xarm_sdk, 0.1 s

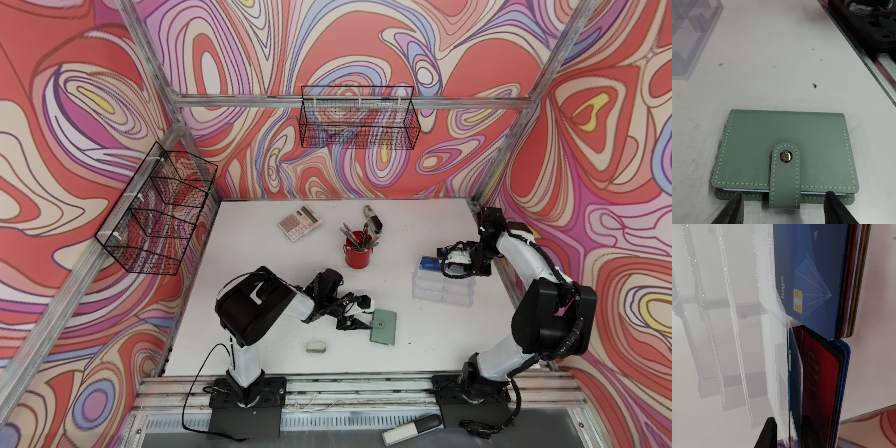R 317 -357 122, 16 -4 -99, 97 -20 16, 15. L 186 -34 40, -16 -88 -45, -99 17 2, 43. Camera -124 74 888, 63 -1 -77, -2 -100 1
right.set_servo_cartesian([317.1, -356.8, 122.0, 170.6, 0.1, 78.1])
right.set_gripper_position(139)
left.set_servo_cartesian([185.9, -34.4, 40.1, 177.5, -62.9, -97.5])
left.set_gripper_position(404)

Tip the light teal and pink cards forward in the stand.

right.set_servo_cartesian([317.8, -356.1, 121.9, 170.5, 0.2, 78.5])
right.set_gripper_position(56)
left.set_servo_cartesian([185.9, -34.5, 40.2, 177.4, -62.9, -97.5])
left.set_gripper_position(396)
